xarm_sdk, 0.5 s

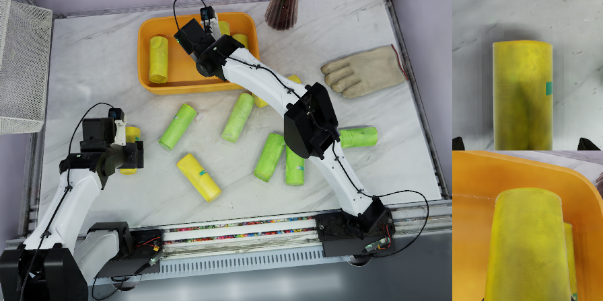R 505 2 104, 68 -20 -71, -2 -97 25, 43. L 246 284 50, 41 -5 -91, -11 -99 1, 78. Camera -45 31 909, 30 -2 -95, -9 -100 -1
right.set_servo_cartesian([504.9, 1.5, 104.2, 160.2, -41.4, 12.1])
right.set_gripper_position(386)
left.set_servo_cartesian([246.3, 283.9, 50.4, 179.4, -24.4, -5.8])
left.set_gripper_position(703)

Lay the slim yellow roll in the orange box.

right.set_servo_cartesian([517.7, 5.2, 42.8, 160.9, -41.2, 11.6])
right.set_gripper_position(0)
left.set_servo_cartesian([254.5, 283.2, 24.1, 179.6, -25.4, -5.2])
left.set_gripper_position(705)
